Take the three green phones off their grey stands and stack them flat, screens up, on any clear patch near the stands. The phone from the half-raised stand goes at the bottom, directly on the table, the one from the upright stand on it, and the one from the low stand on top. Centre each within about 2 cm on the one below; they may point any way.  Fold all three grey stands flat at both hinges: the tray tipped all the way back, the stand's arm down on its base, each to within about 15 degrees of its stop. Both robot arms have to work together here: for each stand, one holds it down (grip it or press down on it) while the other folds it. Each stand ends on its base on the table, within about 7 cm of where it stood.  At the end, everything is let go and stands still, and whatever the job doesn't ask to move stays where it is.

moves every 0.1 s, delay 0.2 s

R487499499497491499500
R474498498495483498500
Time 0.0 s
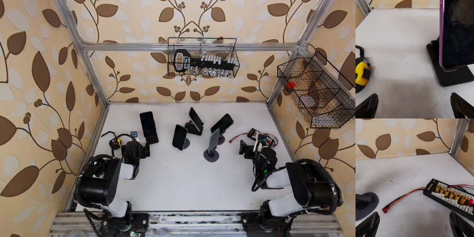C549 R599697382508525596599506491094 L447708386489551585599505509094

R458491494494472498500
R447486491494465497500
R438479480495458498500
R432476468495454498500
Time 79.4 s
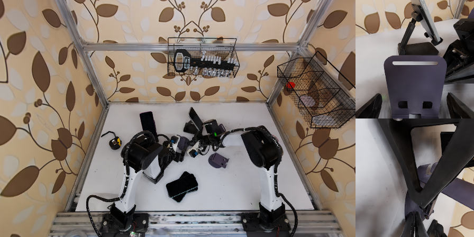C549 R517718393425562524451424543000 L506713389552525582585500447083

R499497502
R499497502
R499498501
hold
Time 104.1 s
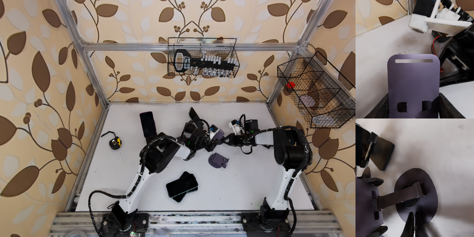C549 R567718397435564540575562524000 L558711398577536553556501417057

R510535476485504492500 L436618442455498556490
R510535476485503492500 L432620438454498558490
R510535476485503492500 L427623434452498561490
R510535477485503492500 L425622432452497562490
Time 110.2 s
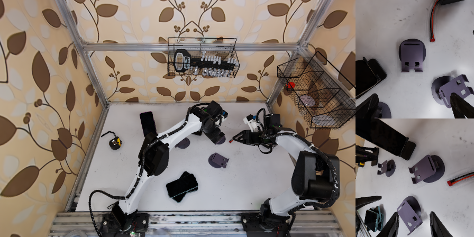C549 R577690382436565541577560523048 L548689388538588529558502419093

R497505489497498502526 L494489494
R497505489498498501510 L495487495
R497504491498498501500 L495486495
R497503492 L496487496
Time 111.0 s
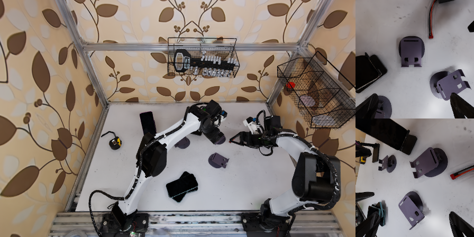C549 R576691379435566538575562523093 L546686387538588529558502419093

L500503501
L500503501
L501502501
L501502501
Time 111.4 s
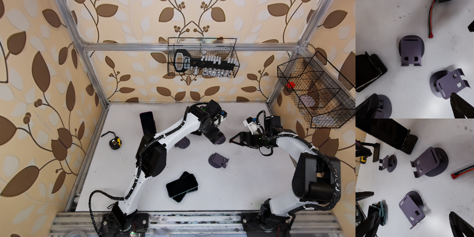C549 R576691378435565538575562523093 L546686386538588529558502419093

L501502501
L501502501
L501502501
L501502501
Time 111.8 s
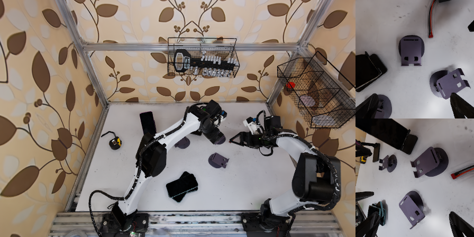C549 R576691378435565538575562523093 L546686386538588528558502419093

hold
L501501501
hold
hold
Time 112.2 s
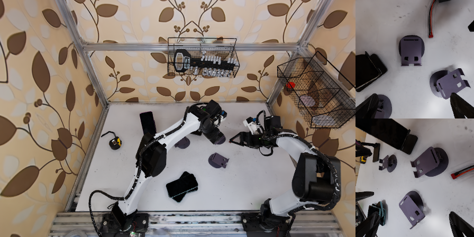C549 R576691378435565538575562523093 L546686386537588529558502419093

hold
hold
hold
hold
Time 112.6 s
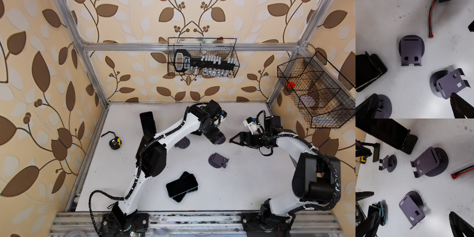C549 R576691378435565538575562523093 L546686386537588529558502419093

done
